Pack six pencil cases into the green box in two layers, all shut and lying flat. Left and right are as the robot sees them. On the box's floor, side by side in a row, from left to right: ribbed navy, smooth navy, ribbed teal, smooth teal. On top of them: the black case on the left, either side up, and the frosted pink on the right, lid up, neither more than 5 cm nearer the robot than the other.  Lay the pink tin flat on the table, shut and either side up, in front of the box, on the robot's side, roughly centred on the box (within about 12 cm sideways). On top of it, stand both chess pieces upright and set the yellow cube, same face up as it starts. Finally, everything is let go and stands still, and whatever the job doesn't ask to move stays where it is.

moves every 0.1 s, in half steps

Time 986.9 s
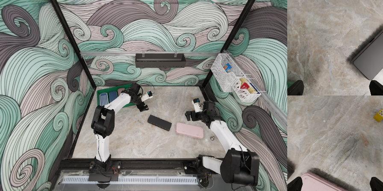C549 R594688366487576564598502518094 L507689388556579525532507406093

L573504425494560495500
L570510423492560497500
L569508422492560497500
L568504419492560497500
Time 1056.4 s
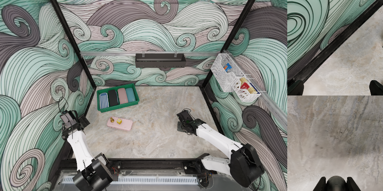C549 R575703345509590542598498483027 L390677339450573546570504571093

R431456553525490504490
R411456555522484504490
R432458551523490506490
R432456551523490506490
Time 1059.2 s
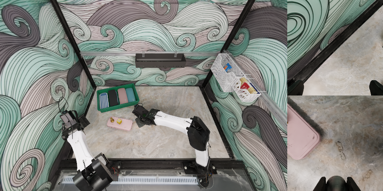C549 R496696357474588540585501553027 L390677339450573546570504571093

R392474522511470509490
R393482523511470509490
R393488520511470509490
R401490519511472509490
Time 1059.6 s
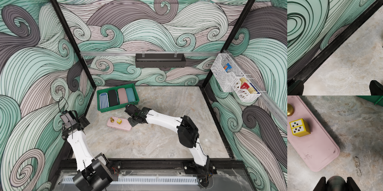C549 R484696359469588536578501563027 L390677339450573546570504571093

R412506518509476507490
R426512516509480507490
R435516518511484509490
R444508517510486510490
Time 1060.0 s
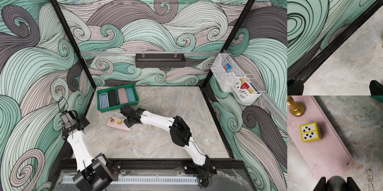C549 R475703359468589531571501571027 L390677339450573546570504571093

R451502517511490511490
R456494521513492515490
R459490524515494517490
R462494523515496517490
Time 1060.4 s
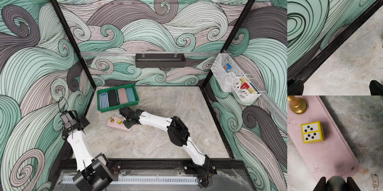C549 R473706359466589531569501572027 L390677339450573546570504571093

R466500521512496514490
R467504520512498514490
R467504520513498513490
R470504519511498511490
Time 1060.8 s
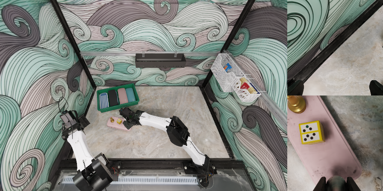C549 R472708359466589531569501573027 L390677339450573546570504571093

R470498519511498511490
R470492519511498511490
R470488519513498513490
R472488519511498511490
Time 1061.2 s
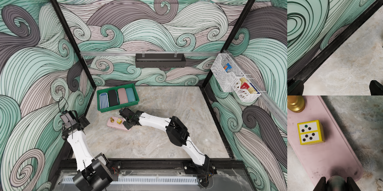C549 R472709359465589531569502573027 L390677339450573546570504571093

R472490519511498511490
R474490517510498510490
R479490514508498509490
R486490512508500506490
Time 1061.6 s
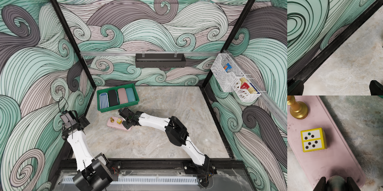C549 R469709360462586533568502574027 L390677339450573546570504571093

R491488508506500505490
R496490505
R500494503
R503496500
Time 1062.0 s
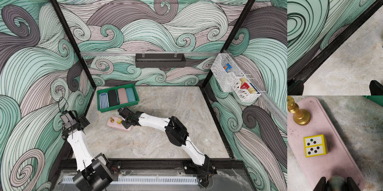C549 R468708361460585535568501574027 L390677339450573546570504571093

R503498500
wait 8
R503504500
R503510500
R502514501
R498510503
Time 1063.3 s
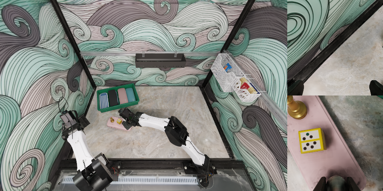C549 R470711361462586534568501574027 L390677339450573546570504571093

R493510505
R493512505
R493510505
R493508505
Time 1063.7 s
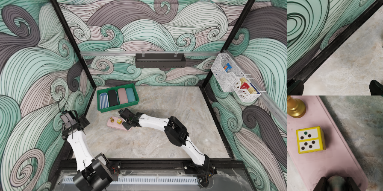C549 R470712361462586534568501574027 L390677339450573546570504571093

R493504505
R493504505
R495504503
R495504503
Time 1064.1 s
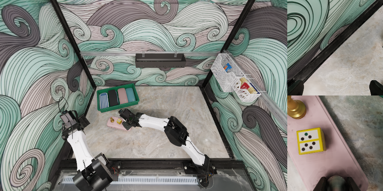C549 R469712361461585535568501574027 L390677339450573546570504571093

R495506503
R498506503
R499506502
R500508500
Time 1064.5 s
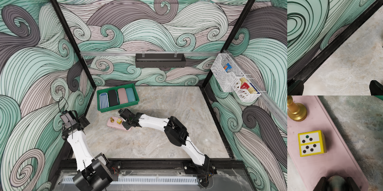C549 R469712361460585535568501574027 L390677339450573546570504571093

R502508501
R502506501
hold
hold
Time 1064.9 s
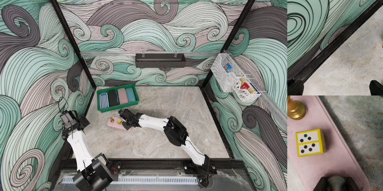C549 R469713361461585535568501574027 L390677339450573546570504571093

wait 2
R500498500500500500524
R500498500500500500524
R500498500500500500521
hold
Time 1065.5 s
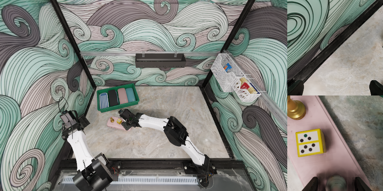C549 R469713361461585535568501574050 L390677339450573546570504571093

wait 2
R500472500
R501446498
R508408493
R517378488
R549370470498500499540
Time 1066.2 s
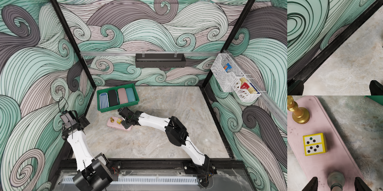C549 R469706361462586534568501574059 L390677339450573546570504571093

R574360454499502502540
R574378454500502503525
R561414461499502502505
R539452472
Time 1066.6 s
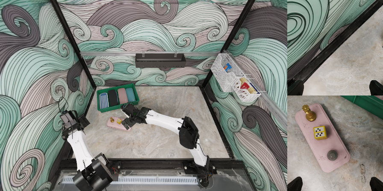C549 R477690356460585535568501574093 L390677339450573546570504571093

R534480476
R533484477
R530468478
R525454481
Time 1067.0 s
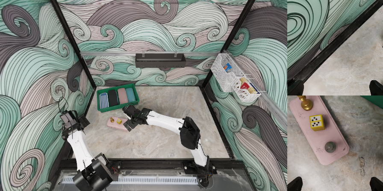C549 R481692354464587533568500574093 L390677339450573546570504571093

R522448482501502506500
R521452483
R518462484
R517468485
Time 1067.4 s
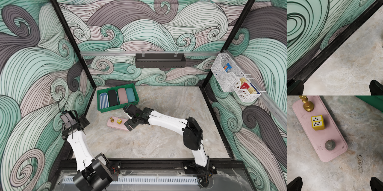C549 R482689353463587533568500574093 L390677339450573546570504571093

R514472485
R513470487
R511470489
R510468487
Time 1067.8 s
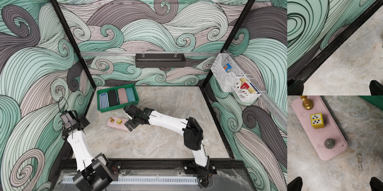C549 R484689352464587533568500574093 L390677339450573546570504571093

R507470491
R503480492
R501496496
R500508497
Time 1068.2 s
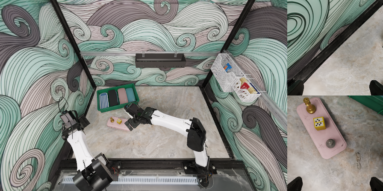C549 R484685352462586534568501573093 L390677339450573546570504571093

R500508497
R498508499
R498508499
R500508500
R499506502
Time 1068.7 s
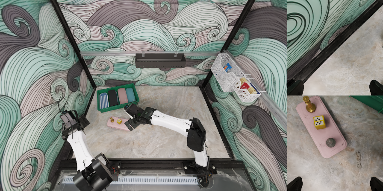C549 R484685351462586534568501573093 L390677339450573546570504571093

R499504502
R499504502
R499502502
R499504502
R499502502
R499504502
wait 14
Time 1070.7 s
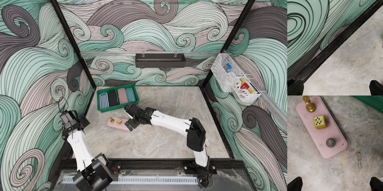C549 R484686351462586534568501573093 L390677339450573546570504571093

done
